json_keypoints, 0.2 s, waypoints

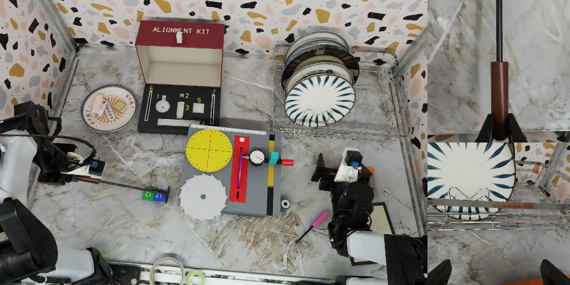R 351 -310 88, 96 -9 -26, -8 -100 5, 93. L 237 401 108, -1 -11 -99, -100 3 1, 17. Camera -7 22 887, 43 2 -90, 8 -100 1
{"right": {"points": [235.4, -298.9, 119.5, 355.0, -253.4, 84.7, 346.2, -366.0, 90.9]}, "left": {"points": [238.4, 414.3, 226.9, 218.5, 401.6, 107.8, 255.1, 400.6, 107.4]}}

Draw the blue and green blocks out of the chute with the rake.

{"right": {"points": [235.4, -298.8, 119.6, 355.1, -253.3, 85.0, 346.2, -366.0, 91.0]}, "left": {"points": [238.5, 413.9, 226.6, 227.8, 399.5, 107.5, 247.8, 399.0, 107.5]}}
